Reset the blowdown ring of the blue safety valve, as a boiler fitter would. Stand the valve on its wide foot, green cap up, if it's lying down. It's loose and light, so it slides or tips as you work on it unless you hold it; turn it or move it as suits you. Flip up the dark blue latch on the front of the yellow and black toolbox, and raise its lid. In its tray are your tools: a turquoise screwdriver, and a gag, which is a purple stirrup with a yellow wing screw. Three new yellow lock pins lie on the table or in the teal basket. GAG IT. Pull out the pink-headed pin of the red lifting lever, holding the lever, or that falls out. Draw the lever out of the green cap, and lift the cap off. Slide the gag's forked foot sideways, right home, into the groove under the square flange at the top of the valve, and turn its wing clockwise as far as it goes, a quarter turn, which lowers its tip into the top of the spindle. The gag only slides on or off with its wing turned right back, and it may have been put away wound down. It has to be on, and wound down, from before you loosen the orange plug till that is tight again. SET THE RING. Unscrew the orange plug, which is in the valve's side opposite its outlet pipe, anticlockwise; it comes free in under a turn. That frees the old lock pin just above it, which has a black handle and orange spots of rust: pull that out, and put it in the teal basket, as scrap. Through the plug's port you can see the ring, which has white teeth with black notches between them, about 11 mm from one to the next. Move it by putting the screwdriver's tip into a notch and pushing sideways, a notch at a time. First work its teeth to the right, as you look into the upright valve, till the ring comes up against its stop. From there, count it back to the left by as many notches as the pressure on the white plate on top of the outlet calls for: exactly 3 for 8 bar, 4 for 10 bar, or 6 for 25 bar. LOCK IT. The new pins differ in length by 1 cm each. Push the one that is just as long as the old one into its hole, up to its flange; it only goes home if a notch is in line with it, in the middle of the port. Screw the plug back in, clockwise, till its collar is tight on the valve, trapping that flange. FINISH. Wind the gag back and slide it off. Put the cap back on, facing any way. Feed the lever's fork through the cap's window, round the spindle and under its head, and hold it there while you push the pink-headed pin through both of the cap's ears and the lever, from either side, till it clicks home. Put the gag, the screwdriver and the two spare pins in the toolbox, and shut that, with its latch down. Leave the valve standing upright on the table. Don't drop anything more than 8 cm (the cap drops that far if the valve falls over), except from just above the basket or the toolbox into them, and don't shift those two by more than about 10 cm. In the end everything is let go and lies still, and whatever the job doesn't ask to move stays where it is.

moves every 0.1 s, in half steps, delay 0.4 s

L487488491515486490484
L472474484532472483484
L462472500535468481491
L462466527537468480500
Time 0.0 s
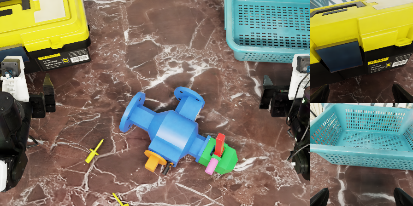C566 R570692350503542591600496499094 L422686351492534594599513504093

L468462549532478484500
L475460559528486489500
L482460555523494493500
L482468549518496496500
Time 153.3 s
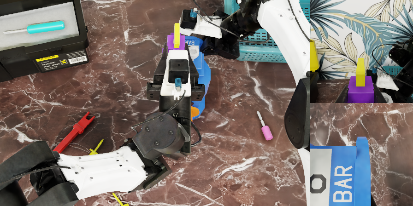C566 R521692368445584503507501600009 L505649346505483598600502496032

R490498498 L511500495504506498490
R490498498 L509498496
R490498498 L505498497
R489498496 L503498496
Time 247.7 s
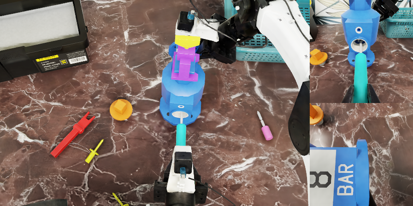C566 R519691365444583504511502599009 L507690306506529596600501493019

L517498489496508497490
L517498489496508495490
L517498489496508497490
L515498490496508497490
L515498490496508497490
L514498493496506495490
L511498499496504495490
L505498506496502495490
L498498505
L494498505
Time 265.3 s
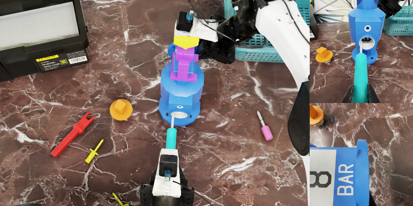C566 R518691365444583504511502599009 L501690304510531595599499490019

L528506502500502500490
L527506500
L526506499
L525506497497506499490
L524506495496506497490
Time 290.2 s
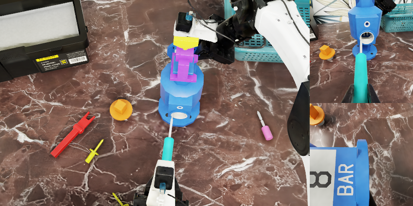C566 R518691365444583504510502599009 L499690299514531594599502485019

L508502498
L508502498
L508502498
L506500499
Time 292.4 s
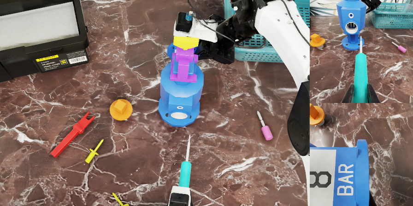C566 R518691365444583504510502599009 L506689286517534592599495484019

L457480541497510512490
L459482540495514513490
L458482542495516513490
L445480551494516514490
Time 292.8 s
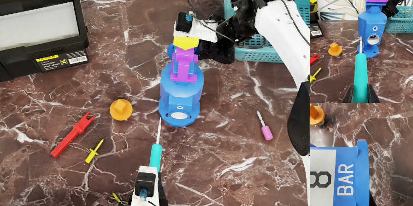C566 R518691365444583504510502599009 L492682294514535593599496486020

L457482541496514511490
L465484537494518512490
L462490541493520512490
L450488549491520513490
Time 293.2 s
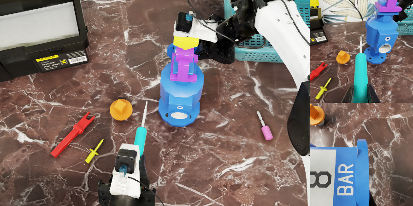C566 R518691365444583504510502599009 L483678302516538591599498483020

L464490535494518510490
L471496532493522512490
L466500536489522514490
L454494547487522515490
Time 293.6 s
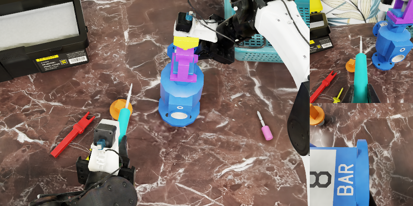C566 R518691365444583504510502599009 L475672311518540590598499480019

L467490534492520511490
L478480533493526508490
L476480538490526507490
L464476551490526507490
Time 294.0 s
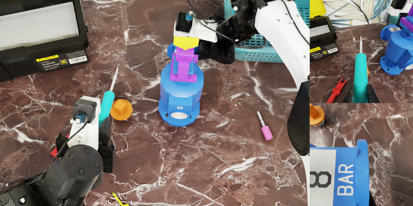C566 R518691365444583504510502599009 L467670319520544588597502477019

L478480537494522505490
L486490536490528507490
L482494540487528506490
L466486554487526506490
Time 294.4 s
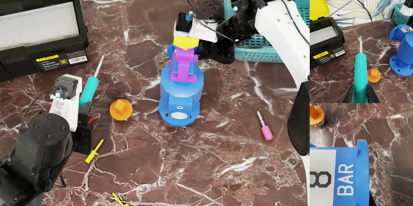C566 R518691365444583504510502599009 L458666327522548585596504473020

L477486540493524503490
L484490536491528504490
L480492541489528505490
L469488555487528506490
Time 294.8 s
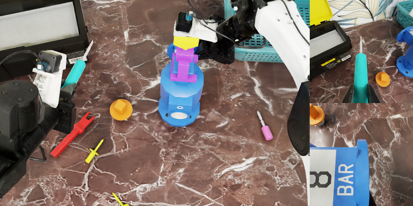C566 R518691365444583504510502599009 L451663335525553581594504467020

L475492541491522504490
L478496537490526503490
L477500540488528503490
L467496556487528504490
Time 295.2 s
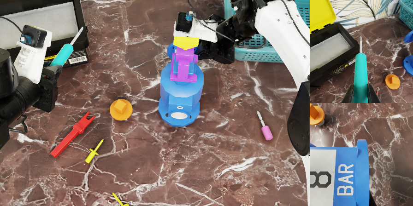C566 R518691365444583504510502599009 L444661344529557577592505461020

L474500542490522503490
L479508539487526502490
L480514541484528503490
L469512560482528504490
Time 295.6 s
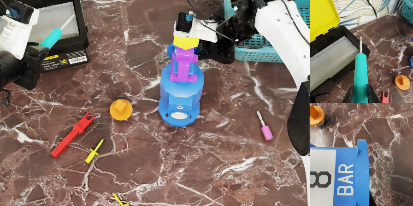C566 R518691365444583504510502599009 L438659353533562572589505454020

L475516541485522501490
L481526534483526502490
L484534536479528502490
L480534554479530502490
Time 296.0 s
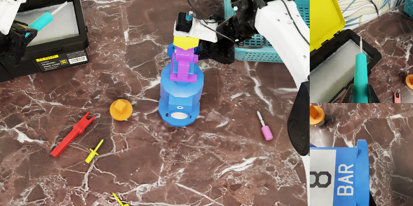C566 R518691365444583504510502599009 L431658364536566566585506447020

L486540531482522500490
L498542496483516497490
L508552476486512494490
L509554482492510493490
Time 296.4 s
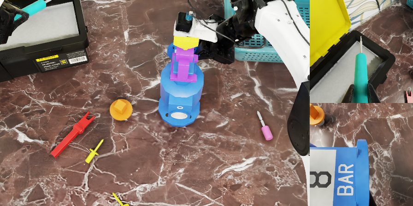C566 R518691365444583504510502599009 L426658374539571559579506439020

L509564487494508492490
L506544495499506494490
L505526502504506494490
L505518506506504495490
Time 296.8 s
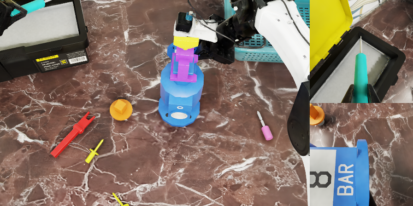C566 R518691365444583504510502599009 L424664377541575552576504435020

L504522505504504494490
L504524500504504494490
L505520502504504494490
L504522500504504494490
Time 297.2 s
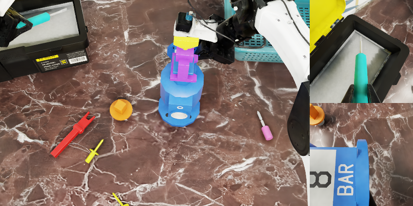C566 R518691365444583504510502599009 L424672376541577549575501434020

L504518500504504494490
L504516500504504494490
L504510500502504495490
L504506500502504495490
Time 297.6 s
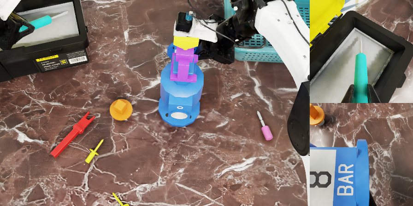C566 R518691365444583504510502599009 L424675376541577549575502434020

L505504497501504493490
L505504497501504493490
L505504497501504493490
L505506497501504493490
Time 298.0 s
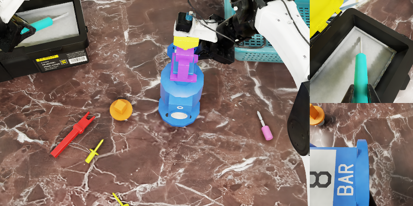C566 R518691365444583504510502599009 L424677376541576549575502434020

L504506498499504494490
L503504496
hold
L500504500
L500504500
